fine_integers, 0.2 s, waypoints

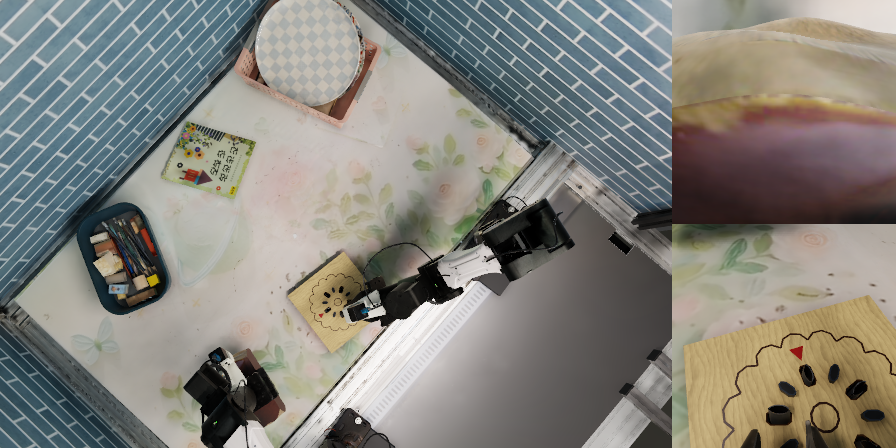R 163 21 57, 46 71 -54, 84 -54 0, 24. L 238 292 99, -2 0 -100, -34 -94 0, 74. Camera 239 -26 1283, 6 -7 -100, -80 -60 0
16326,2087,5675,-21192,-11557,-11639,2366,23788,29207,9903,-30932,5387,265,7420

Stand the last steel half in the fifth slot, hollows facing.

16317,2062,5700,-21193,-11610,-11537,2339,23785,29254,9896,-30900,5457,266,3399
